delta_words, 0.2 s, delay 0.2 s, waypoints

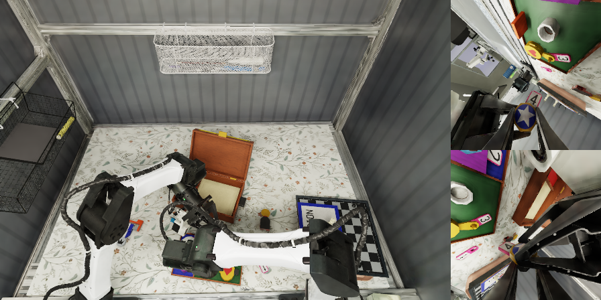R -13 732 303, 17 67 72, -27 -67 69, 28. L -35 746 309, 63 44 -64, 34 59 73, 33. Camera 882, 0 77 63, 100 0 0

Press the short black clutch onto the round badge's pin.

R right 9 up 8 near 4 tipaway 0 close 2 L right 1 up 3 away 2 ccw 1 tipright 1 close 33
